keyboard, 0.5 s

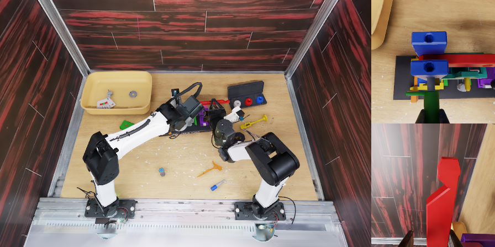R 114 806 553, -12 0 99, 3 100 0, 34. L -43 806 488, -8 78 62, 99 1 11, 14. Camera 981, -1 87 49, 100 1 0

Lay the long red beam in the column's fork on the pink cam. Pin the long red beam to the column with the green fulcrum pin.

R> d2 f1 s14 x1 L> w12 j4 x4
